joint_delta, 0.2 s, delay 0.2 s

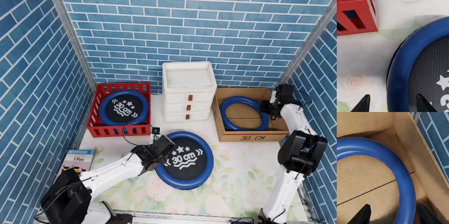R joints -14 131 117 -40 4 2, 567 -460 131, 54 -19 -82, -32 -95 1, 57. L joints -42 82 50 -31 -24 -37, 286 131 118, 59 1 -81, 0 -100 -1, 55. Camera -76 72 885, 62 1 -79, 5 -100 3

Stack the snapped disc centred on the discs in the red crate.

R498506509509484492501 L500500500500500500501
